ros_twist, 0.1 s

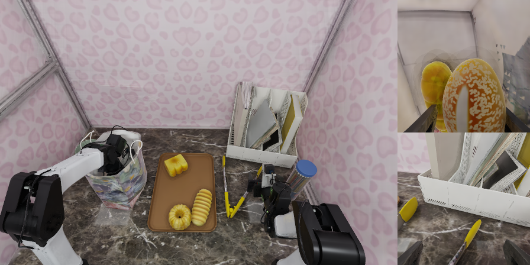R 375 -322 97, 97 1 -25, 3 -100 7, 93. L 351 230 66, 14 -17 -98, -16 -97 15, 73. Camera -91 -45 810, 71 -1 -71, 0 -100 2

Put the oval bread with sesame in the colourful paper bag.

right_twist: {linear: {x: 0.000, y: 0.000, z: 0.000}, angular: {x: 0.00, y: 0.00, z: 0.00}}
right_gripper: {position: 0.093}
left_twist: {linear: {x: -0.015, y: 0.041, z: 0.151}, angular: {x: 0.31, y: -0.05, z: 0.08}}
left_gripper: {position: 0.074}
